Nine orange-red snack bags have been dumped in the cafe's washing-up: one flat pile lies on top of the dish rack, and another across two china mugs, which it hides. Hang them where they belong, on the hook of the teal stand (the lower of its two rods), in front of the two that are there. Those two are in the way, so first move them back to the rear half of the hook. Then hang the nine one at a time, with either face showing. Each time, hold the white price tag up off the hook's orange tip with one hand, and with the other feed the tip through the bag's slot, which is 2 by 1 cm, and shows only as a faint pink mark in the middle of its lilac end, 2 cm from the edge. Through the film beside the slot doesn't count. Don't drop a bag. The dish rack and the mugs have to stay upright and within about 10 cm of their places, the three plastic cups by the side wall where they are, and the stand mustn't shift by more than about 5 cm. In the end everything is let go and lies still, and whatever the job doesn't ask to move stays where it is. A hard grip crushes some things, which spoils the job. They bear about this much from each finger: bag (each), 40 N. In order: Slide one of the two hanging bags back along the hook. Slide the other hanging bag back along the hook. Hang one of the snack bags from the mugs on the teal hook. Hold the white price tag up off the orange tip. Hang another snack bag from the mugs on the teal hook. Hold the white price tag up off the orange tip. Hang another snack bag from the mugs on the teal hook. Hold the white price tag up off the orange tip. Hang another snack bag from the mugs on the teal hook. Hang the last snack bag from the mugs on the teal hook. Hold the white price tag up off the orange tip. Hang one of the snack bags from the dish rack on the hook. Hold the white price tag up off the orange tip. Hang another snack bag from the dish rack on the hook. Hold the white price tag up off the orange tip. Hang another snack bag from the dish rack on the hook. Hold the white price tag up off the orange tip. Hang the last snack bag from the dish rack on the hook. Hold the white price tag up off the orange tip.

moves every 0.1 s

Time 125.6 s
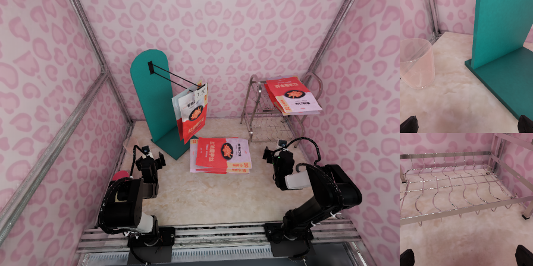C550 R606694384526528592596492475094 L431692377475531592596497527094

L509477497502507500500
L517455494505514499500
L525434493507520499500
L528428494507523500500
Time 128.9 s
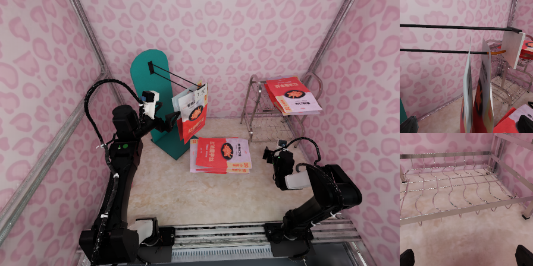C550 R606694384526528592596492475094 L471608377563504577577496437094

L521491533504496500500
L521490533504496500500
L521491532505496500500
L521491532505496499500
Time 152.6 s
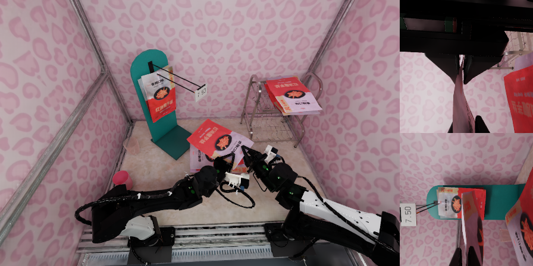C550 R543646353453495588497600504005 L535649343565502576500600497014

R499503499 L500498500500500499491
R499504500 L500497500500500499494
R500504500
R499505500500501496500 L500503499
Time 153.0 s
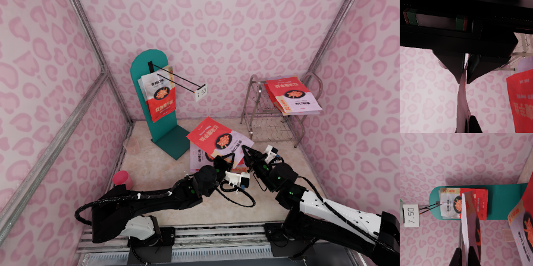C550 R543646353453494588495600504005 L535647343565500576504600496005

R499505500500500496500 L500503499
R500505500500501496500 L500503499
R499505500500501496500 L500503500500500503506
R500505500500501496500 L500503499
R499505500500500496500 L500503499
R499505500500500497500 L499503499
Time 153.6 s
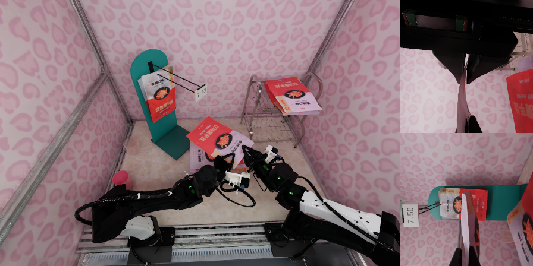C550 R544646353453494588496600504005 L535647343565501576503600497005

R499505500 L499503499
R499504500 L499503499
R500504500 L500503500
R500503500 L499502500
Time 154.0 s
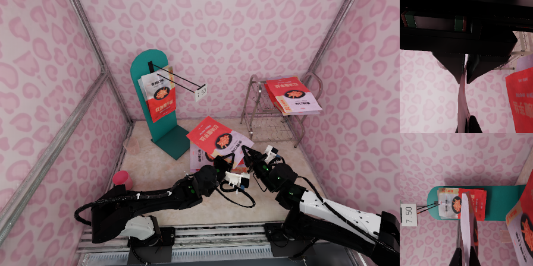C550 R543646353453495588497600504005 L535648343565501576502600497005

R500503500
hold
hold
hold
hold
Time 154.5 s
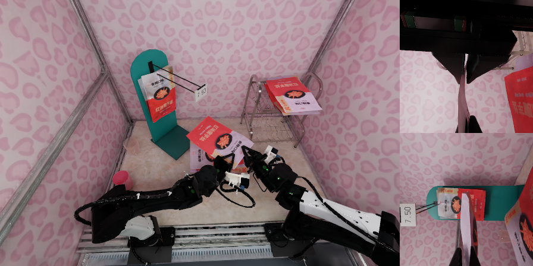C550 R544647353453495588498600504005 L535648343565502576501600496005

R500501500500500500540
R500501500500500500540
R500500501498500502528 L500497500
R500501501497500503507 L500490500502500495500
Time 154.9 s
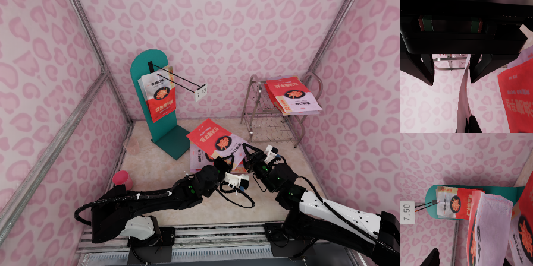C550 R543647353453495588501600506048 L534651343565507576496600494005

R500501501497500503500 L500489500502500494500
R500501501497500503500 L500488500502500494500
R500501501497500503500 L500489500502500494500
L500489500502500495500
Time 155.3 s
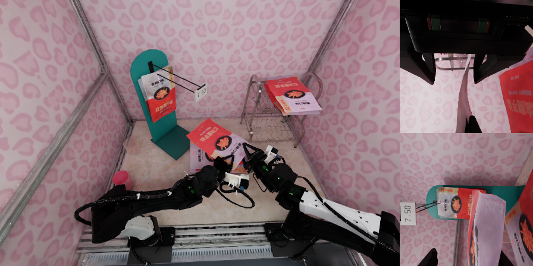C550 R543647353453495588499600505050 L534650343565505576498600495005

R504503493 L500492500502500496500
R507505486 L500495500
R510505481 L490490493496500494500
R512510481 L480483487491500490500
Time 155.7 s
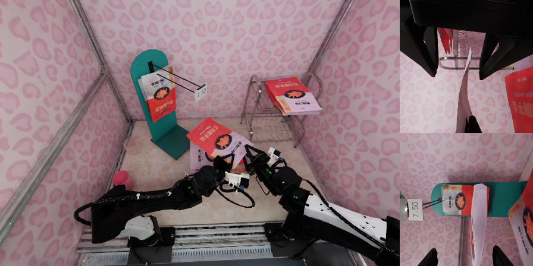C550 R545645348452492587495600506050 L534647342565501576504600495005

R511515486498501497500 L475481484490500489500
R508517489498501496500 L471476481488500486500
R507517490498501496500 L471482480485501487500
R505515491499501496500 L475493483485501491500
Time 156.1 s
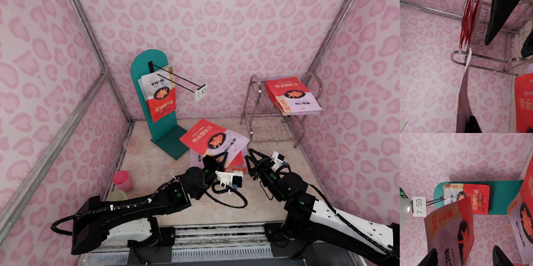C550 R547646344451492587494600506050 L524635337565494576523597488005

R500509497500500497500 L474496484483501491500
R496503504502499498500 L473496484482501491500
R494501506502499498500 L478499487484501493500
R490493510504498500500 L476494489483501491500
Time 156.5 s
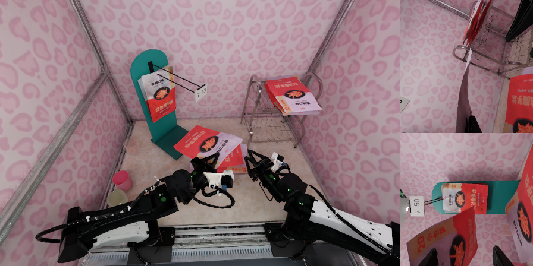C550 R547647344451493587495600505050 L515630332565495576535590475005

R487483513507496502500 L474489491481501488500
R483474516509494504500 L470484495480501485500
R480465516511493506500 L468478498480501481500
R478457515513492508500 L469479504479502480500
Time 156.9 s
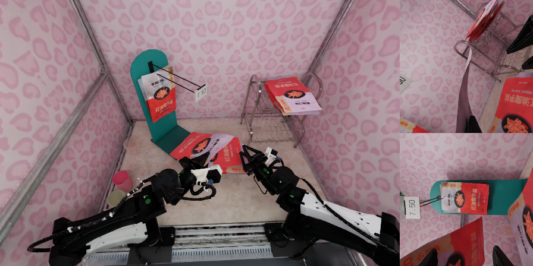C550 R541646351449491586494600507050 L506624331564496577551577462005

R477454516514491509500 L472484508478503481500
R477452518515492509500 L476488510478505481500
R476451519515492509500 L480490508479506481500
R482460511512493508500 L490493502484507485500
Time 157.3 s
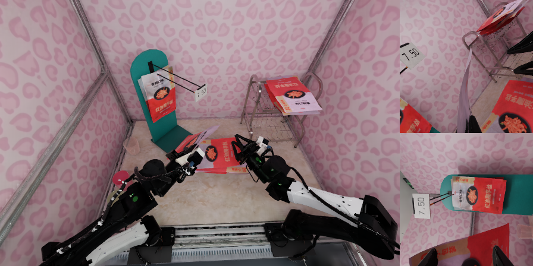C550 R533637359445482581488598514050 L495620337560498580566558453004

R483460511512493508500 L491489500485508485500
R482460513511493507500 L489485501485508483500
R483463514510494506500 L487482502487506484500
R481464515510494506540 L486480502487506483500
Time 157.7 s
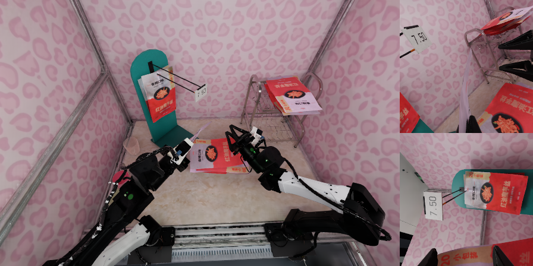C550 R527629364442473577482596520059 L490619341560500580572542445004

R480464516510494506540 L488480500487507482500
R481466516509494506525 L489481501487507484500
R481466517509494506505 L489481502487506483500
R482467516509494505500 L491482501487507483500
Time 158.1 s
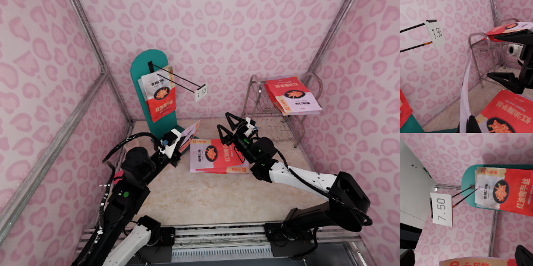C550 R520620371440466573476594525093 L484615344561499580577524441004

R482467516509495505500 L491482501487507483500
R488477510507496503500 L496485498490506487500
R491481507506496503500 L498485496492506489500
R493483507505497502500 L497486496493506490500
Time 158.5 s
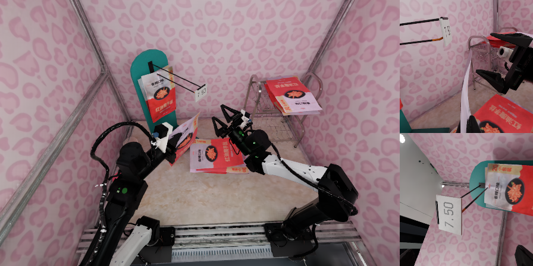C550 R515614375439461569472592528093 L481614346562499578578510438004

R492482508505497503500 L495486499493504490500
R493484508505497502500 L494486500494503491500
R494487506504497501500 L498486498495504492500
R496489506504498501500 L498485497496503493500
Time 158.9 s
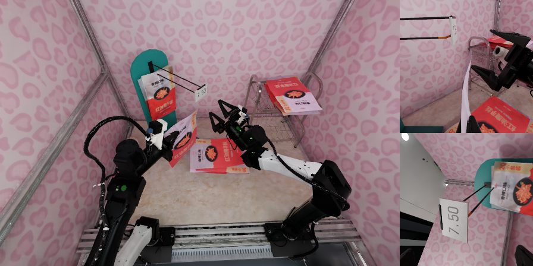C550 R513611377439458567470591530093 L479613348563500578578501437004

R496489505504498501500 L497485497496503493500
R496490505504498501500 L497485497497502494500
R496491505504498501500 L496486498497502494500
R498492504503499501500 L498488498497502495500
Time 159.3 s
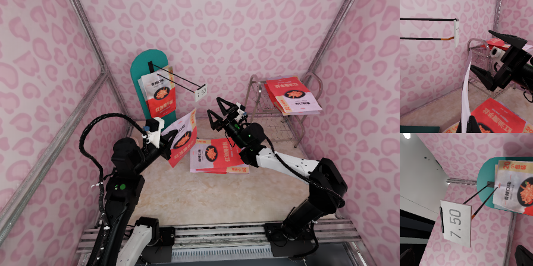C550 R511609379438456565468590530093 L477612348564499577577497437004

R499493502503499501500 L499488497498502495500
R501494501 L500488497499501496500
R501495501 L500488496499501497500
R501496501 L499488497
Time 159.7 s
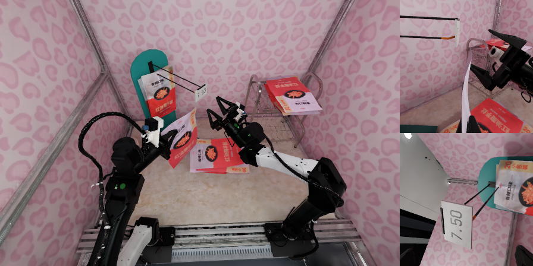C550 R511608379438456565468590531093 L477611348564499577577494436004

R501496500 L499488497
R501496500 L499491497
R501497500 L500497498
R500498500 L500502500
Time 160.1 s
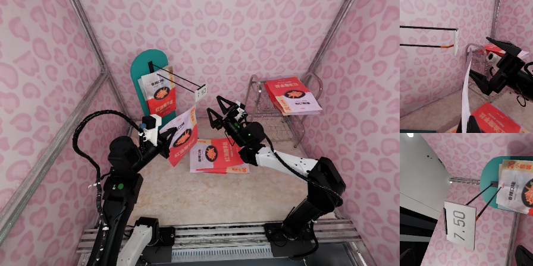C550 R511607379438454564467589532093 L477608348564497576576494436004

L500504501
L500503501
hold
hold
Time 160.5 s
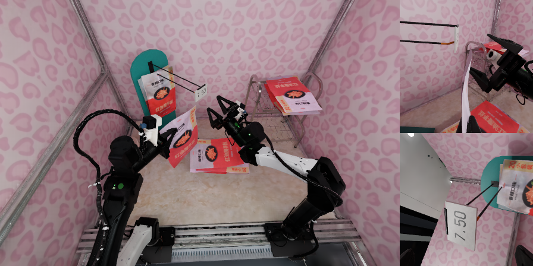C550 R511607379438454563467589532093 L477609348564499576576492436004

hold
hold
R494500506
R488499512501500500500
R483498517
